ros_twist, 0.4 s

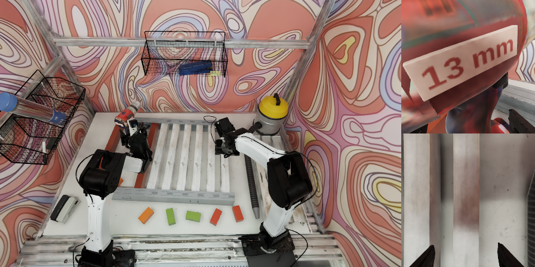R 394 -207 100, 42 -7 -90, -16 -99 0, 63. L 548 253 134, 87 50 -1, 49 -86 -16, 80. Camera -118 -16 872, 63 -8 -77, -12 -99 1

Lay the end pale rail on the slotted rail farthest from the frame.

right_twist: {linear: {x: 0.000, y: 0.000, z: 0.000}, angular: {x: 0.00, y: 0.00, z: 0.00}}
right_gripper: {position: 0.062}
left_twist: {linear: {x: -0.099, y: -0.066, z: 0.002}, angular: {x: -0.01, y: 0.05, z: -0.02}}
left_gripper: {position: 0.081}
